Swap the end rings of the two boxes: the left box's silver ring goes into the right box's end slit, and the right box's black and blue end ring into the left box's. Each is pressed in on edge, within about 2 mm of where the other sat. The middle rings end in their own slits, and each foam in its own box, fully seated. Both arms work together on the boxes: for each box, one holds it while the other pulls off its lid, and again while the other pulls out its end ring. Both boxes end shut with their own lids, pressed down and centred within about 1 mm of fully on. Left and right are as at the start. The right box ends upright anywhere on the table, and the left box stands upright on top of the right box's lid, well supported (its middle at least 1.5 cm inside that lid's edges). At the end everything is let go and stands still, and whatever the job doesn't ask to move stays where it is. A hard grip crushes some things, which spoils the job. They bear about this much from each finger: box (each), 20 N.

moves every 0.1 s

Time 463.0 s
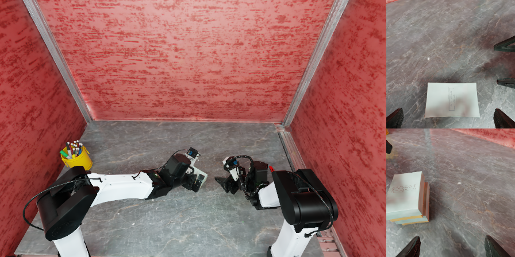C545 R525687369433541562568501573063 L495676365545563563582498443094

L494484488
L495485488
L494487487
L494489487
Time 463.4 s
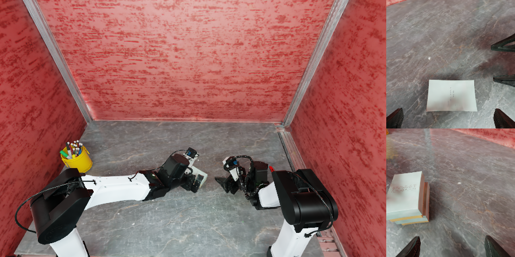C545 R525687369433541562568501573063 L495674363546563563582498443094

L495489489
L495490491
L496491492
L497491492
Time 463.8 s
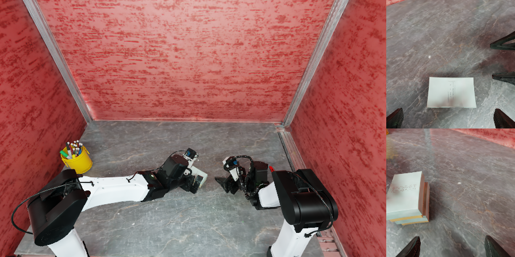C545 R525687369433541562568501573063 L494674362545563563582498443094

L497490493
L497490493
L498491494
L499495497
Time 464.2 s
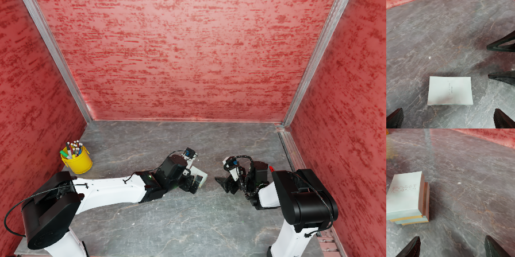C545 R525687369433541562568501573063 L494671361546561564582497443094

hold
L499503499
L499503500
L500502500
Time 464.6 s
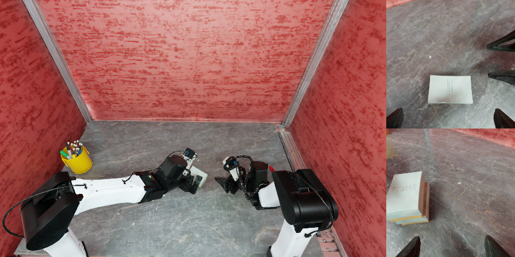C545 R525687369433541562568501573063 L493671360546562564582497443094

hold
hold
hold
hold
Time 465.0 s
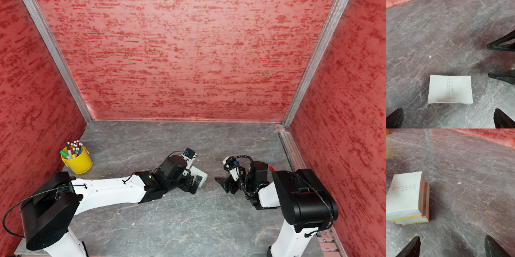C545 R525687369433541562568501573063 L493671360546562564582497443094

hold
hold
hold
hold
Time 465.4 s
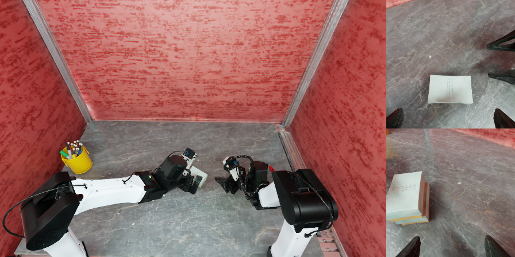C545 R525687369433541562568501573063 L493671360546562564582497443094

hold
hold
hold
hold
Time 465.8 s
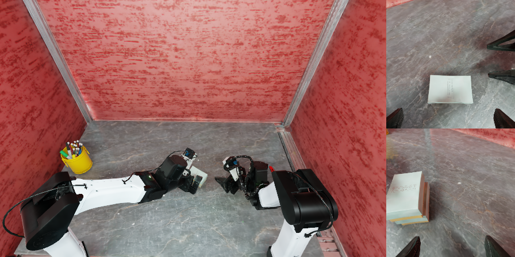C545 R525687369433541562568501573063 L493671360546562564582497443094

done
